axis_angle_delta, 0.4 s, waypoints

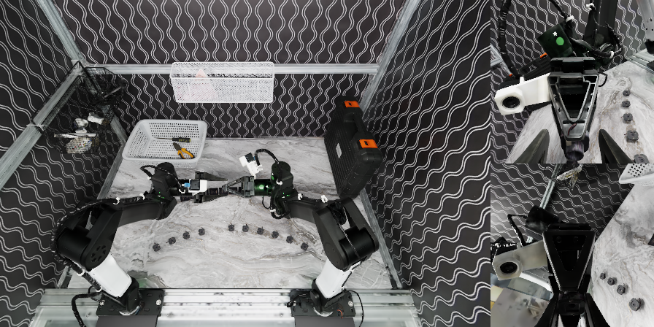R 301 0 225, 0 100 -2, 46 -1 -89, 24. L 300 15 226, 0 -100 0, -88 0 -47, 49. Camera -125 -62 879, 63 0 -78, 0 -100 0

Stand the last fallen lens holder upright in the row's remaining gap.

right position: -0.2 -1.0 0.2; rotation: 0.13 -0.99 0.07 0.6; gripper: 1.8
left position: -0.2 1.2 0.1; rotation: 0.31 -0.53 0.79 0.6; gripper: 5.0
